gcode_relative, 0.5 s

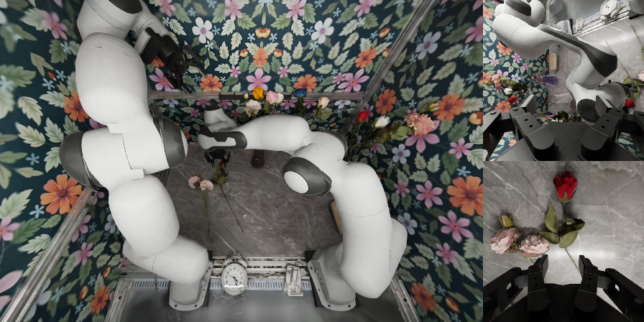R 461 208 156, -21 1 -98, 0 -100 -1, 46. L 492 240 604, -31 -64 -70, 0 74 -68, 85. Camera -91 84 916, 61 0 -79, 0 -100 0

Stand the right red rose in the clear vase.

T1 G91 G1 X0.4 Y-0.4 Z-1.7 A0.0 B0.0 C0.0 S46.1
